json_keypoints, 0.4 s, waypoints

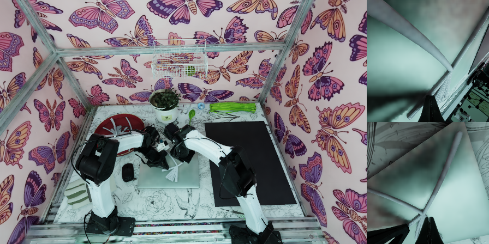R 303 25 62, 5 6 -100, -42 -91 -8, 0. L 271 99 30, -24 -63 -74, -4 -76 65, 0. Camera -102 -29 881, 62 6 -78, 8 -100 -2
{"right": {"points": [296.8, 17.4, 181.6, 307.6, 34.0, 62.8, 299.2, 15.9, 61.2]}, "left": {"points": [299.4, 174.1, 119.4, 270.7, 91.3, 36.8, 271.5, 106.4, 23.8]}}

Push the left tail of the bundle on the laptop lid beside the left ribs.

{"right": {"points": [349.1, 10.9, 173.0, 357.8, 33.3, 54.9, 350.0, 14.3, 52.6]}, "left": {"points": [297.4, 175.0, 110.2, 267.1, 97.0, 23.6, 267.9, 112.8, 11.4]}}
